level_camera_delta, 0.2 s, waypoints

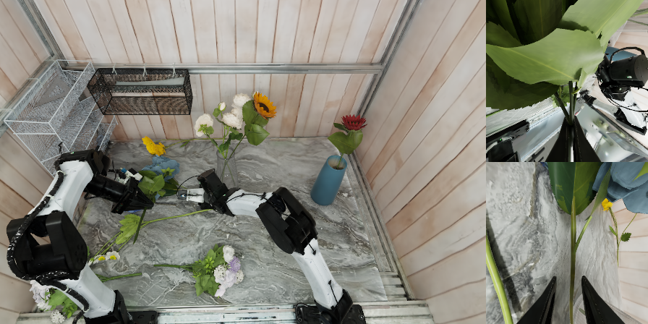R -158 858 548, -49 66 56, 7 -62 78, 37. L -288 702 403, 73 69 -1, 65 -69 31, 6. Camera 901, 0 77 63, 100 0 0

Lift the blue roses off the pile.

R497506507500500501499 L500500500500500500494
